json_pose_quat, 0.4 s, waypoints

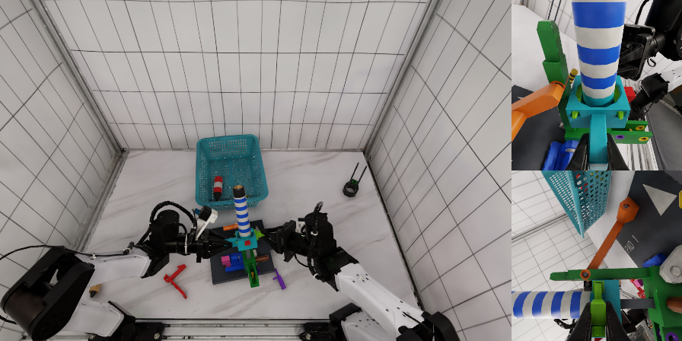R 242 -91 162, 45 81 -38, -52 -11 -85, 11. L 217 21 148, 8 -97 -21, -83 -18 53, 14. Camera -123 -60 886, 65 0 -76, 0 -100 0
{"right": {"position": [0.242, -0.091, 0.162], "rotation": [0.558, -0.744, 0.365, -0.025], "gripper": 0.011}, "left": {"position": [0.217, 0.021, 0.148], "rotation": [0.538, 0.698, -0.346, 0.323], "gripper": 0.014}}

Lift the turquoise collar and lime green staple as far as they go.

{"right": {"position": [0.241, -0.089, 0.163], "rotation": [0.568, -0.739, 0.360, -0.026], "gripper": 0.000}, "left": {"position": [0.216, 0.020, 0.148], "rotation": [0.539, 0.697, -0.349, 0.320], "gripper": 0.000}}
